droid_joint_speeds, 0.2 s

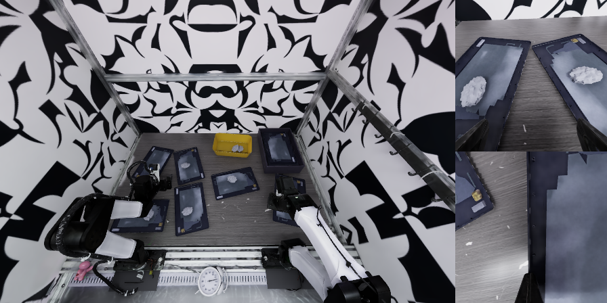R joints 7 56 35 -47 2 22, 212 -284 76, 35 1 -94, -24 -97 -10, 2. L joints -2 90 19 45 0 1, 374 295 52, 88 -3 -47, -4 -100 -2, 94. Camera -49 -55 801, 62 -1 -78, -1 -100 1

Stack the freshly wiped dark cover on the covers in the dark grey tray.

[-0.01, 0.04, 0.11, -0.07, 0.01, 0.00, 1.00, 0.00, 0.00, 0.00, 0.00, 0.00, 0.00, 0.00]
